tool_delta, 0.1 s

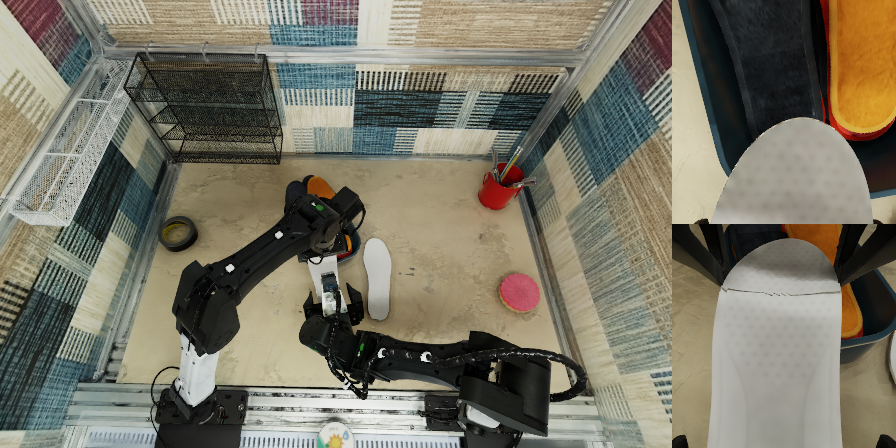R -20 800 265, -17 46 87, 98 -2 21, 85. L -44 779 369, -7 97 23, 97 1 24, 70. Camera 910, -1 87 49, 100 1 0

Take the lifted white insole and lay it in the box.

R502494509502501501501 L500500500500500500493
